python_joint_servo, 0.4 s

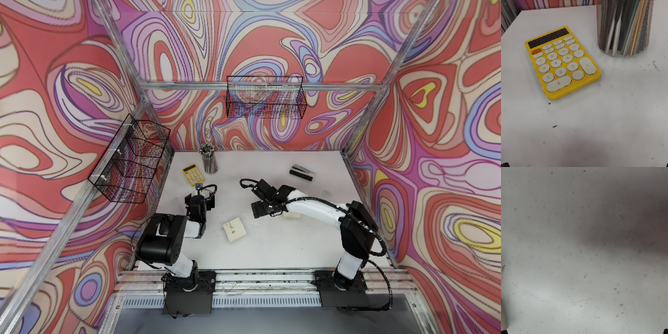R joints 51 104 78 -45 7 32, 277 -2 106, 30 17 -94, 32 -95 -7, 91. L joints -7 91 18 48 -17 2, 371 315 77, 89 20 -41, 15 -98 -15, 91. Camera -112 67 907, 63 -1 -78, -1 -100 0
right.servo_j([0.893, 1.821, 1.368, -0.787, 0.119, 0.551])
right.gripper.move(0.091)
left.servo_j([-0.118, 1.590, 0.316, 0.838, -0.293, 0.033])
left.gripper.move(0.091)

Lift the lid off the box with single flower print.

right.servo_j([0.967, 1.985, 1.598, -0.971, 0.006, 0.598])
